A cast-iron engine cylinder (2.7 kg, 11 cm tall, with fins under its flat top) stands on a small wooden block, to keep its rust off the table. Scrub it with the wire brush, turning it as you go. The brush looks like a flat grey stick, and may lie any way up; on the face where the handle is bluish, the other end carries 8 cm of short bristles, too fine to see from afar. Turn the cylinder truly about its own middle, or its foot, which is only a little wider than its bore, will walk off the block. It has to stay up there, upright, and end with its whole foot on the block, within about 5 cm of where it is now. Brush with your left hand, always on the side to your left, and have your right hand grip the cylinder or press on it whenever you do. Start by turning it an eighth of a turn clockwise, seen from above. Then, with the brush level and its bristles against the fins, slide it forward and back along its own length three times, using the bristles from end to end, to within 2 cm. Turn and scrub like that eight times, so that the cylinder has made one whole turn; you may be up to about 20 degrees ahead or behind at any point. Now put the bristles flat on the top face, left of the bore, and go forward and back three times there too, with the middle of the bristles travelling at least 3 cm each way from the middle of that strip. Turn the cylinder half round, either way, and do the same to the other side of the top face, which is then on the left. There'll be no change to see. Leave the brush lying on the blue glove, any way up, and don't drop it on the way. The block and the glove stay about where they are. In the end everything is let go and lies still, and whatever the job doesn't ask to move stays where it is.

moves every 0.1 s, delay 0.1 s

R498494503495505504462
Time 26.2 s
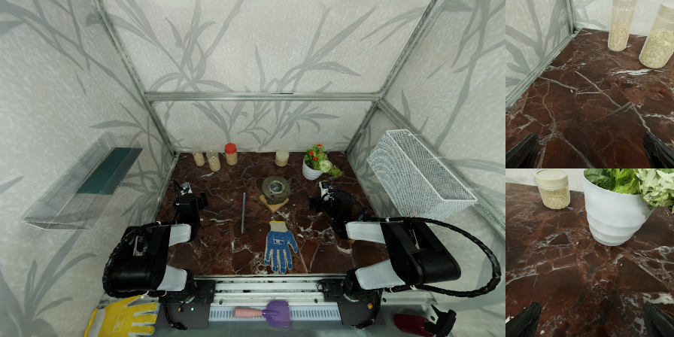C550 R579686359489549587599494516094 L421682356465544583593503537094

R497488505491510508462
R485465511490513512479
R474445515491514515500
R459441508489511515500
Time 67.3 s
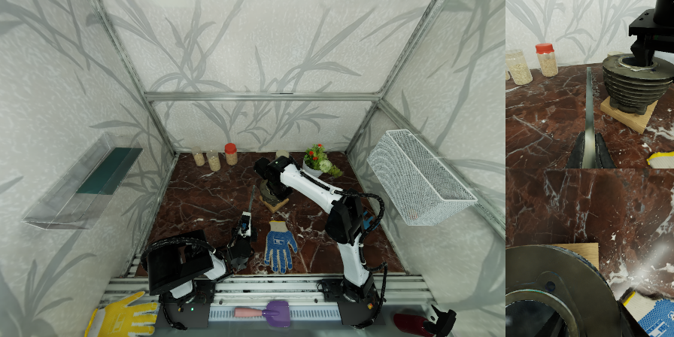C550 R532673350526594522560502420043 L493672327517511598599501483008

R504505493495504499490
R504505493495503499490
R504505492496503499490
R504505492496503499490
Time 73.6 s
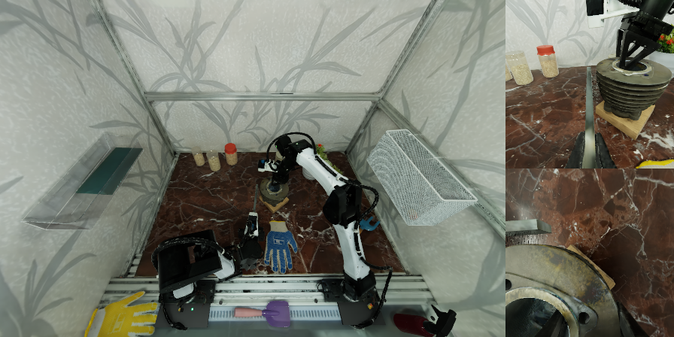C550 R522672369465594504517502599043 L499672329511510599599501488008

R505508501500499497490 L529504552499511501492
R505508501500499497490 L526505542499510502492
R505508501500499497490 L517505511499507502492
R505508501500499497490 L510503487499504501492
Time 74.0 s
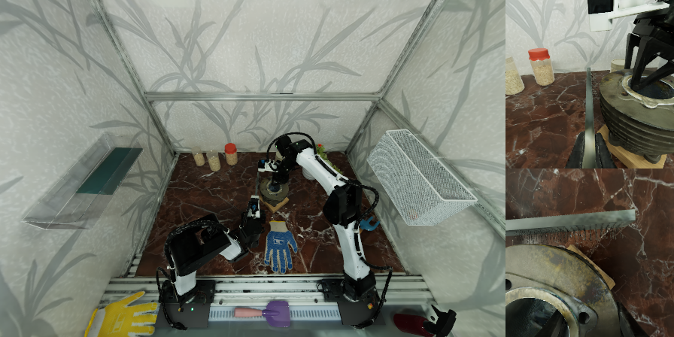C550 R522672369465594504517502599043 L501671345511510599599499489008

R505509501500499497490 L502503460500502500492
R505508501500499497490 L496502441500499500492
R505508501500499497490 L497498442501500498492
R505508501500499497490 L499494454501501497492
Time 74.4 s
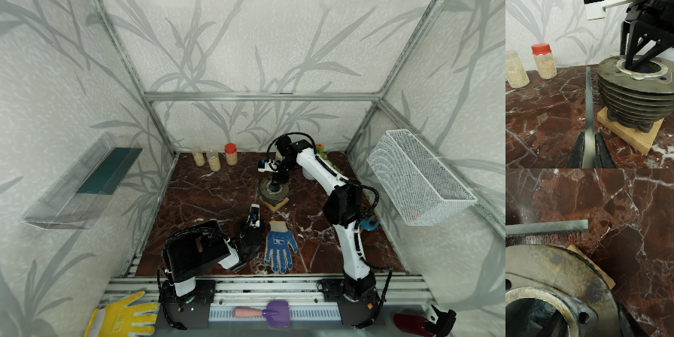C550 R522672369465594504517502599043 L500674331511511599599504488008

R505509501500499497490 L508494486501504496492
R504508501500499497490 L517496509500508497492
R505508501500499497490 L524499537499510499492
R504508502500499497490 L530500555499512499492
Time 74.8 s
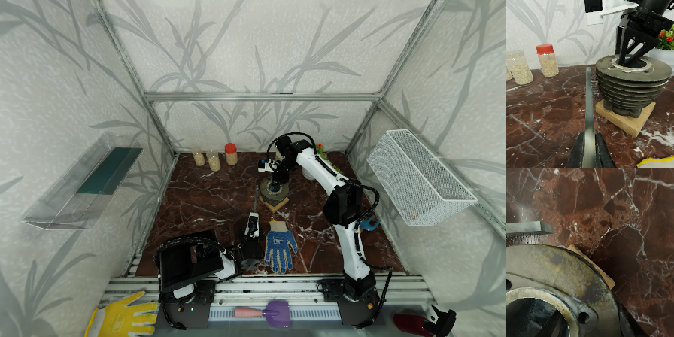C550 R522672369465594504517502599043 L499672328512510599599502488008

R504508501500499497490 L529503553499511501492
R505508502500499497490 L525507542498510502492
R504508501500499497490 L516507510499506502492
R504508501500499497490 L509505487499504501492
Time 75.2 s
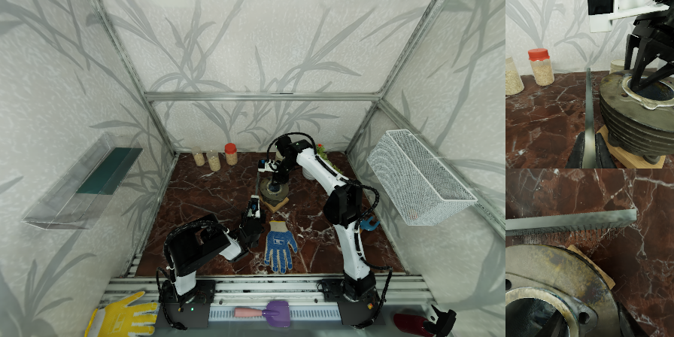C550 R522672369465594504517502599043 L501671345511510599599499489008

R504508501500499497490 L502504460500501501492
R504508501500499497490 L496503441500500500492
R504508501500499497490 L496498443
R504508501500499497490 L498494454501500497492
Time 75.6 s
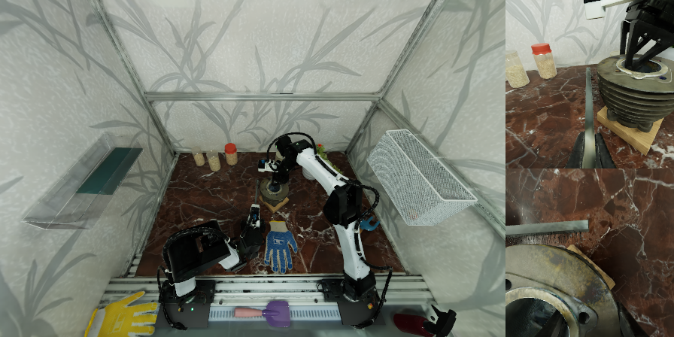C550 R522672369465594504517502599043 L500674331511512599599504488008

R504508501500500497490 L508493486501504496492
R504508502500500497490 L517495509500508497492
R504508502500500497490 L523499537499510499492
R504508502499500497490 L530500555499512499492
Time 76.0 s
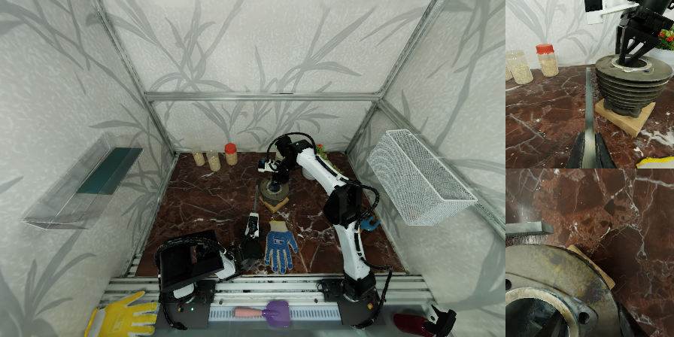C550 R522672369465594504516502599043 L499672330512510599599501488008

R504508502500500497490 L529503553499510501492
R504508502500500497490 L525507542499509502492
R504508502499500497490 L516506511499507502492
R504508501500500497490 L509504487499504501492
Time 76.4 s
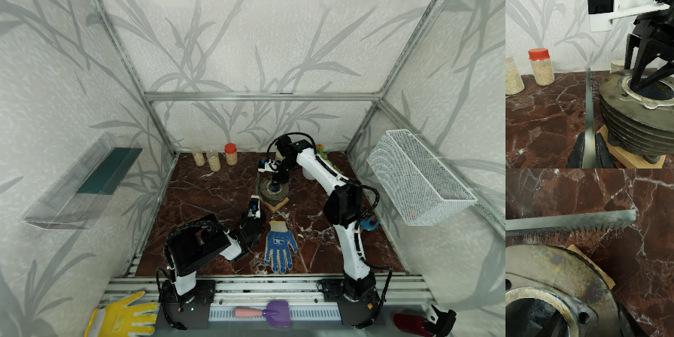C550 R522672369465594504517502599043 L501671346511510599599499489008

R504508501500500497490 L502503460500502501492
R504508501500500497490 L495501441500500500492
R504508502499500497490 L496497443
R504508502499500497490 L498494454501500497492
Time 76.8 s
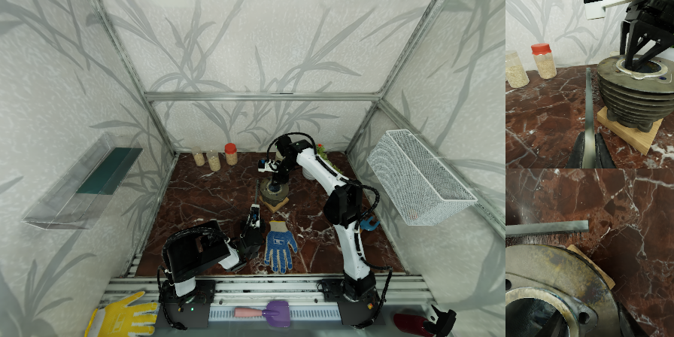C550 R522672369465594504516502599043 L500674333511512599599504488008

R507508501499505497490 L493495477501502496492
R509508501499510497490 L486498490500505498492
R512508500499515497490 L483499502500505498492
R513509500498519497490 L484497509500503498492
